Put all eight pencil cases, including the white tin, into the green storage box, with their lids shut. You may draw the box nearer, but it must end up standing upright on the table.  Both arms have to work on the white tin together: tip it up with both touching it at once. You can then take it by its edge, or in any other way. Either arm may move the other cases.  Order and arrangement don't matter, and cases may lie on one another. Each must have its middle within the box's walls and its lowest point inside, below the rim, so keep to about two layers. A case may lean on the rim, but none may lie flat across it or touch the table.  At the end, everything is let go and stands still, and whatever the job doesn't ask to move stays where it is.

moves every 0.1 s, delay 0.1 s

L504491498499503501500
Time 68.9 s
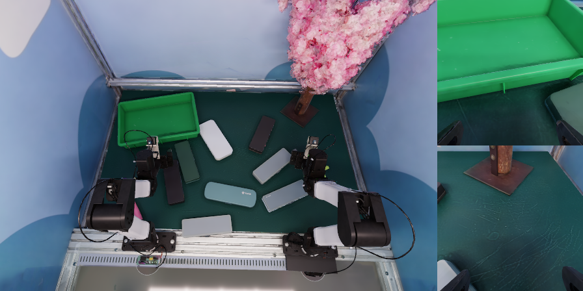C562 R600730366522554581598489481092 L440734371502550586600498499093

L509483495499505501500
L520479489498512503500
L532479486497519505500
L540489482494525507500
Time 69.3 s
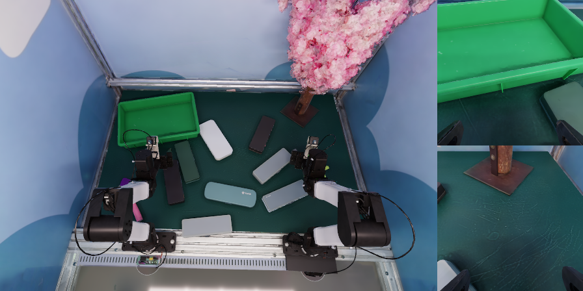C562 R600730366522554581598489481092 L442729369505550586600499495093

L543498479492527508500
L543502477492528508500
L544501477492528508500
L543498478493528507500
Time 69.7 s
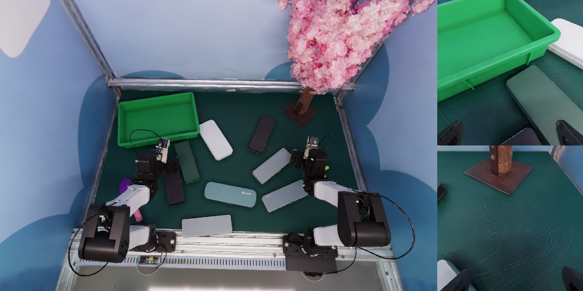C562 R600730366522554581598489481092 L453728363521556580596505471093

L543496478494528507500
L542496477495528507500
L542497476494528507500
L542496475494528507500
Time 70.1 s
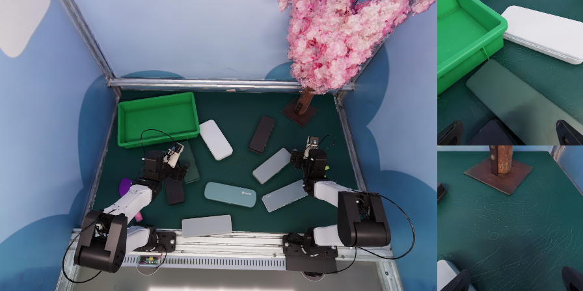C562 R600730366522554581598489481092 L465729356536563569585509447093

L542495476495528507500
L541495475495528507500
L540496474494528507500
L539497474494528507500
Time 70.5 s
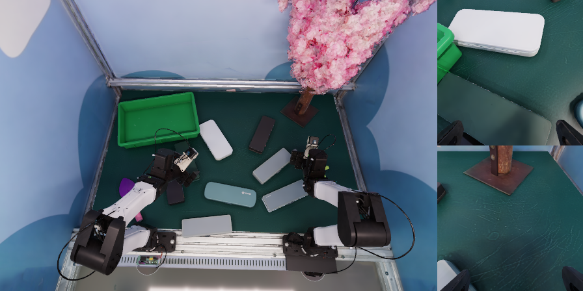C562 R600730366522554581598489481092 L477728349547569555567512427093

L539499472493528507500
L539501471492528507500
L538500471492527507500
L538499471492527507500
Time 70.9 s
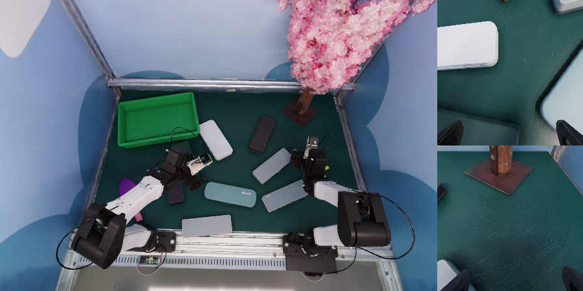C562 R600730366522554581598489481092 L489727343554575538545513411093

L537499471492527506500
L536499470492527506500
L535499470492527506500
L535499468492527507500
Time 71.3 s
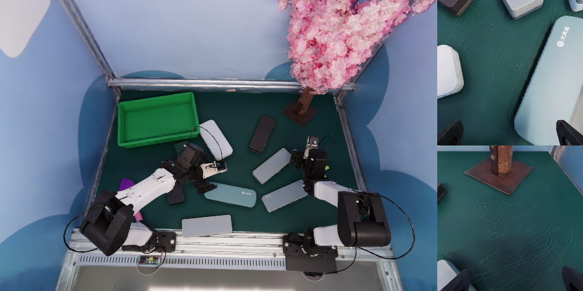C562 R600730366522554581598489481092 L501727336555581520520510403093

L535498468492527507500
L523499475493520505500
L516506478493517504500
L511512479493514504500
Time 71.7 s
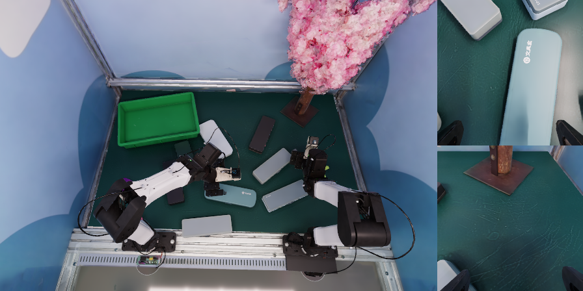C562 R600730366522554581598489481092 L511727330553585504497507400093

L514514481494513503500
L515512482494513502500
L511505486496510500500
L508503491496507499500
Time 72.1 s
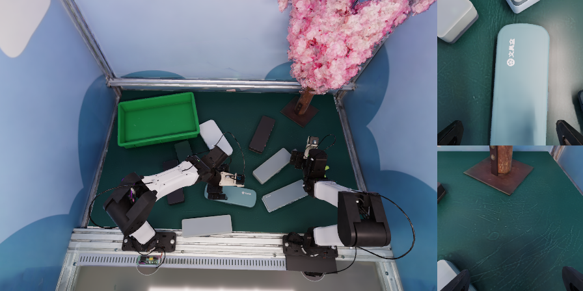C562 R600730366522554581598489481092 L514733326548588496486503401093

L505503492497505499500
L505505492497504499500
L505507493497504498500
L505508493497503498500
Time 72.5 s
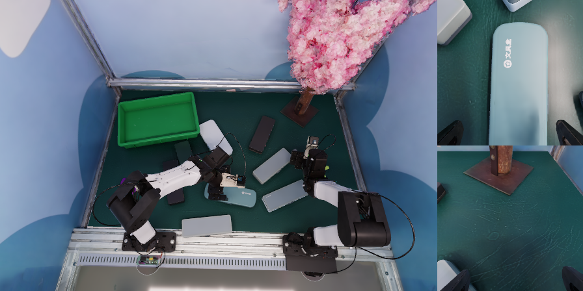C562 R600730366522554581598489481092 L514734326548588495484502401093

L503510492497503499500
L502510490496503499500
L502507490496503499500
L502504490496503499500
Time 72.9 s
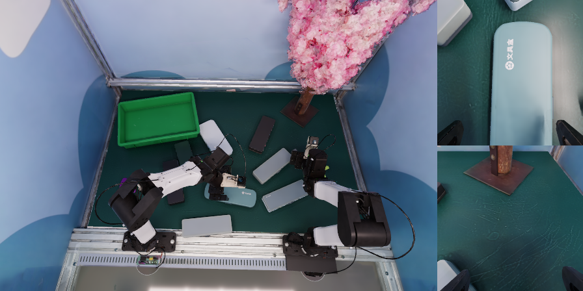C562 R600730366522554581598489481092 L515736326548587495484503401093

L502503490496503499500
L501503490496503499500
L501503491496503500500
L500502493497502500500
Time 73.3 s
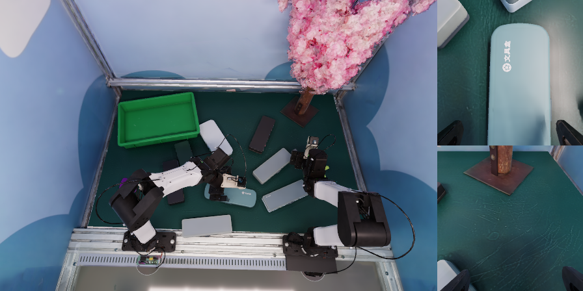C562 R600730366522554581598489481092 L515737325549587493483502402093

L500501496
L499500497
L498500498
hold
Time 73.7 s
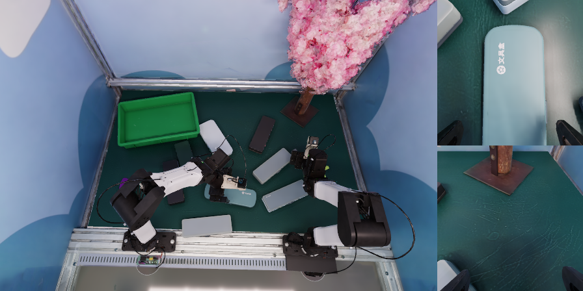C562 R600730366522554581598489481092 L516737324549587491481500402093

hold
hold
hold
hold
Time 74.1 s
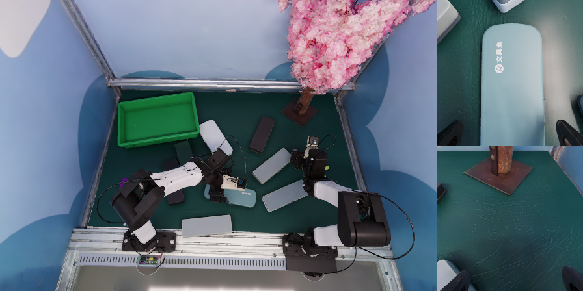C562 R600730366522554581598489481092 L515737324549587490481499402093

L499504499
L498509497501501501500
L499515497
L501517501
L503520505
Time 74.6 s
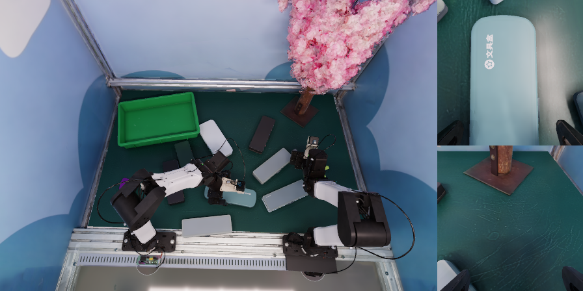C562 R600730366522554581598489481092 L514740321547587489480498402093

L503521506
L504520507503499498500
L505518507503499498500
L503515506502499499460
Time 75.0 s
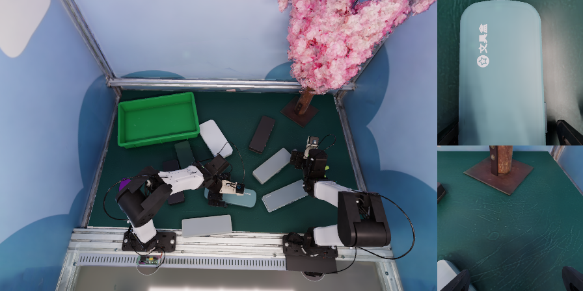C562 R600730366522554581598489481092 L514745322548587489480499402093

L499514503500499501460
L495513500499498503460
L494514499498498504460
L494514499498498504460
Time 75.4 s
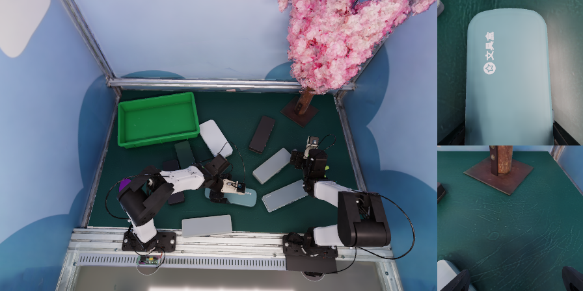C562 R600730366522554581598489481092 L516746323551585491479502402075

R497496500 L493502499498498504490
R494491499500499500500 L493491499499499504490
R494488499500499500500 L493476499499498504490
R493483501501498500500 L494461500499498503490
R493483502 L495450502
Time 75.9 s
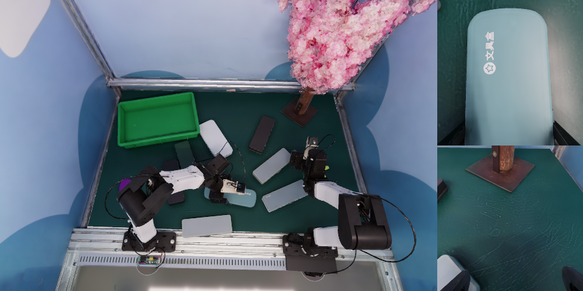C562 R599730365521556580598489482092 L515745322549587488479499402075

R486485502500497501500 L494444512503493499490
R479488501499496501500 L489444519503488499490
R478490501500496501500 L485453520503486500490
R476490500499495501500 L479463527502481500490
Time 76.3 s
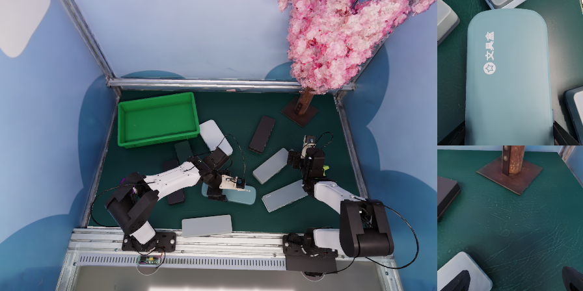C562 R594727365517557581599489487092 L513732323548587490483498401075

R474490499499495500500 L475472531502477500490
R470489499499494501500 L472477535503473500490
R467490500500494501500 L472479538504472499490
R468492499499494501500 L472481537504472499490
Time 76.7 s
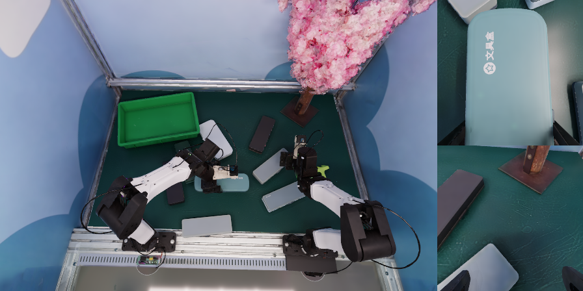C562 R584727364509559580599490496092 L506726331548588499504497400075

R468493499499494501500 L470484537504471499490
R468493499499495501500 L470484538504471499490
R467494499499495501500 L471483539505471499490
R467496499498494500500 L472482540506470498490
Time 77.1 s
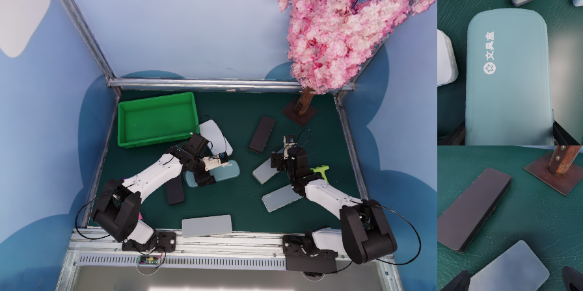C562 R573726363501561579599491506092 L497725339545589510530496405075

R468498499497494500500 L472480541507470498490
R468499499497494500500 L471479542507470498490
R467500498497494500500 L471479542508470498490
R467500498497494500500 L471477543508470499490
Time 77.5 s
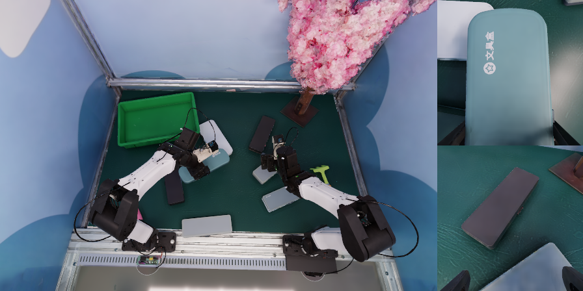C562 R562726363493563577598492515092 L489725348539590520554495416075

R467499498497494501500 L471476545509470499490
R467499499497494501500 L471474547509470499490
R466498499497494501500 L470475549509470499490
R465499498497494501500 L469478548508469499490
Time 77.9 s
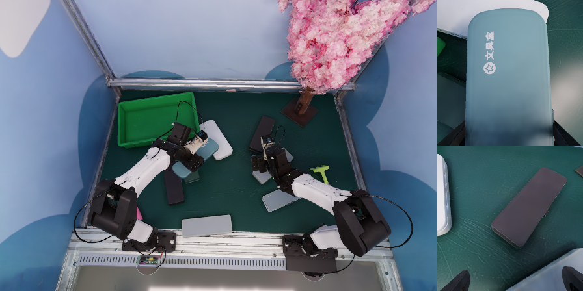C562 R551726362486565574597494524092 L480723357531590531574497433075

R464500497497493501500 L468480547508469500490
R464500497497493501500 L468479546508469500490
R464500497497492501500 L467478547508469500490
R463500497497492501500 L466477547508469500490
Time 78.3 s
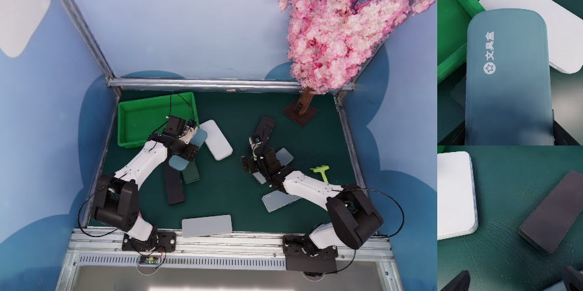C562 R540726361479567571595495532092 L472722367521590538589498455075

R462500497497492501500 L465477545508469500490
R463502496496492501500 L464479542507469501490
R464504496496492501500 L463480540506468501490
R465506496496492501500 L462480539506468502490
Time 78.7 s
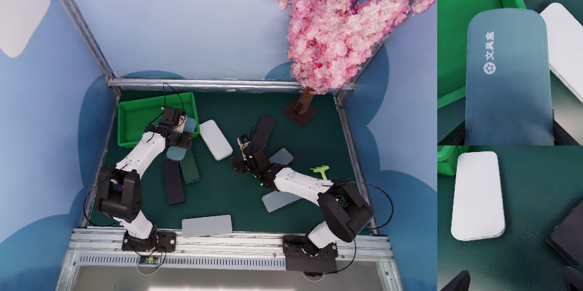C562 R529726361473569567591497541092 L465720378511589544598498480075

R465508495496492501500 L461480539506468502490
R473511496497494501500 L460480537506468502490
R482513497498496501500 L460480536505468502490
R488515499 L459481535505468502490
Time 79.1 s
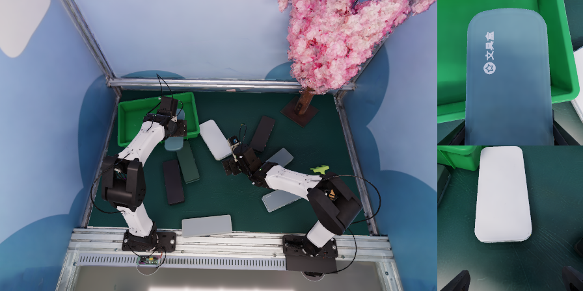C562 R520730359468571562588498548092 L457719389498589545600499506075

R489514501 L459481534505468503490
R490509501 L458482532504467503490
R492504501 L457483531504467503490
R494501501 L456484530504467503490
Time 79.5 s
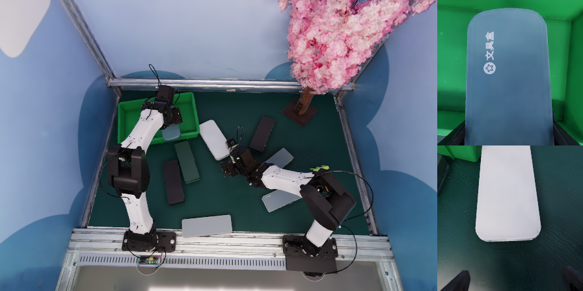C562 R518734360467572561588498548092 L448717400486589543594499533075

R495501500 L455485527503467504490
R495502500 L461496521502472504490
R496502499 L468505513502478504490
R497503499 L474511505501483504490
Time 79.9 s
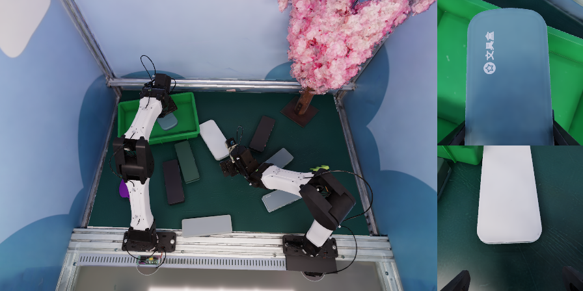C562 R518733360467571562588499548092 L440718410475589539583499556075

R498502499 L478508506502486504490
L480501508504489505490
L482497508505491505490
L483494508506493505490
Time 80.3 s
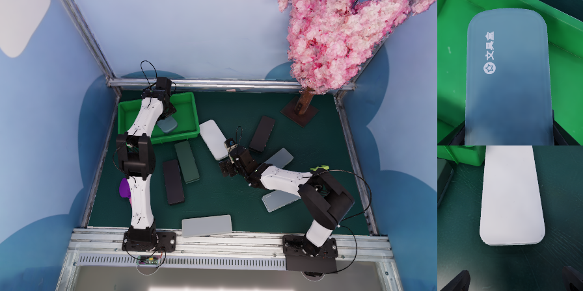C562 R517733360466571562587500549092 L437725410472590533578501563075

R501502499 L484494508506494505490
L485498508506494505490
L485499507505494505490
L485500507505494504490
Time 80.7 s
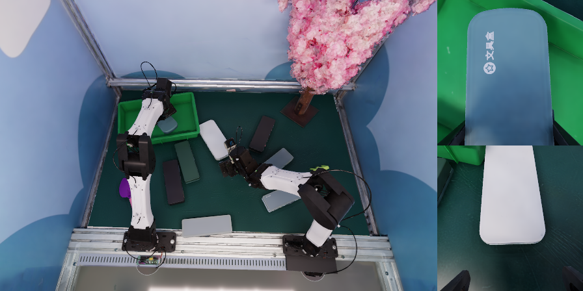C562 R517734360466571562587499549092 L437726410471590533577501564075

L485498507505495504490
L486497506505495505490
L486495506505495505490
L486492507505495505490
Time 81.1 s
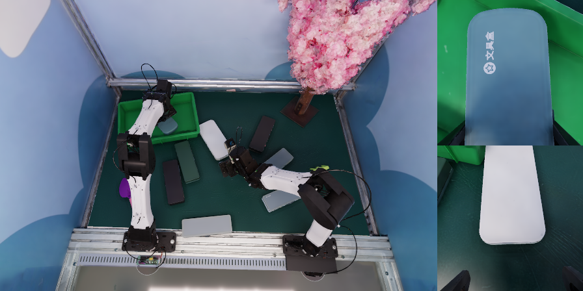C562 R517734360466571562587499549092 L437728410471590533577501564075

L486491507505495504490
L486490507505495504490
L488491506504496504490
L491492505503497503490
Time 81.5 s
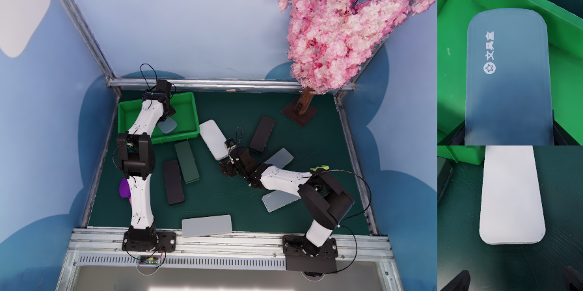C562 R517734360466571562587499549092 L435728411469589534575501566075

L495494504503498502490
L499495504
L500497502
L501497501
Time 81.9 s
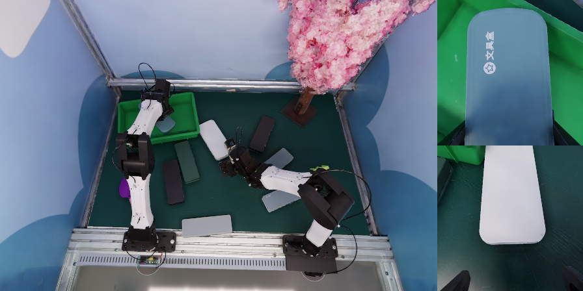C562 R517734360466571562587499549092 L433727412466587535574501568075

L501498501
L501498500
hold
hold
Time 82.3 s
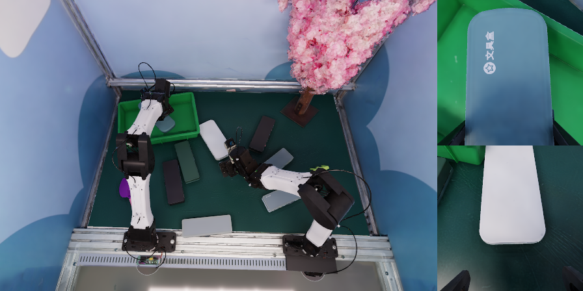C562 R517734360466571562587499549092 L433727412466587536574501568075

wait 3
L501505500
L501511500
L501516500
L501522498
L501525498499501500490
L501525499
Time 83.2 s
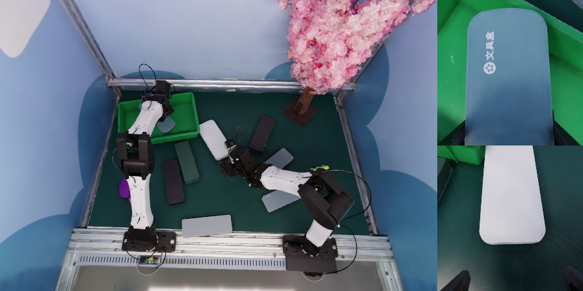C562 R517734360466571562587499549092 L433729412466586537574500568075

L501526499
L501526500500501501490
L501528499
L501529498
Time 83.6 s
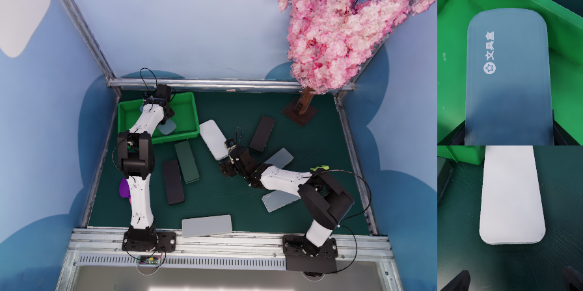C562 R517734360466571562587499549092 L433734412466586538574499568075

L501529498
L501530498
L500531498498502502490
L500532497498502502490
